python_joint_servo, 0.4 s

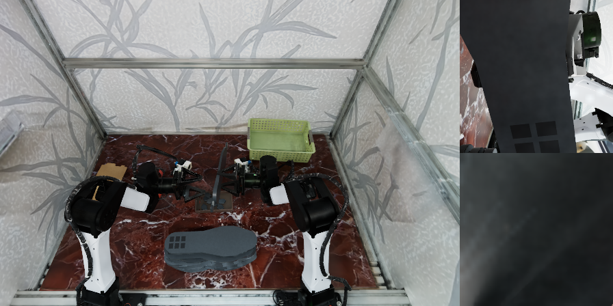R joints 17 119 56 49 -68 88, 387 -30 128, 10 99 -8, -18 -6 -98, 65. L joints -14 119 50 64 75 -87, 355 48 137, 0 -100 0, 3 0 100, 92. Camera -124 -59 888, 64 0 -76, 0 -100 0
right.servo_j([0.290, 2.074, 0.982, 0.863, -1.181, 1.536])
right.gripper.move(0.065)
left.servo_j([-0.236, 2.071, 0.869, 1.124, 1.314, -1.524])
left.gripper.move(0.092)

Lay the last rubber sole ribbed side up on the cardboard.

right.servo_j([0.323, 2.156, 1.042, 1.070, -1.237, 1.558])
right.gripper.move(0.024)
left.servo_j([-0.240, 2.072, 0.881, 1.118, 1.316, -1.518])
